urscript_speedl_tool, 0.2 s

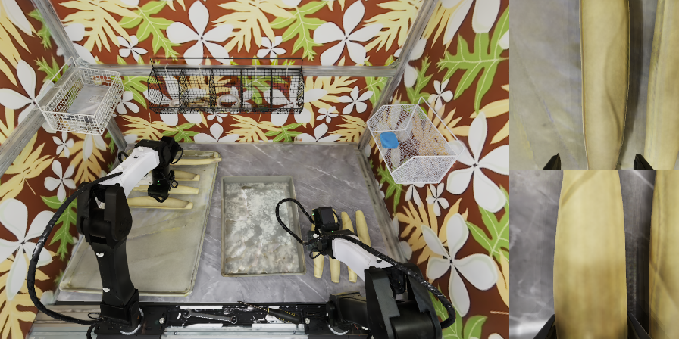R 229 865 362, 7 92 38, 99 -3 -12, 41. L -337 780 510, -23 97 1, 5 1 100, 51. Camera 881, 0 78 63, 100 0 0

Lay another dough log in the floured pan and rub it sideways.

speedl(in_tool([0.135, -0.015, -0.194, 0.08, 0.18, 0.02]), a=5) # right
rq_move(255) # right
speedl(in_tool([-0.164, -0.151, -0.052, -0.26, 0.32, 0.89]), a=5) # left
rq_move(141) # left
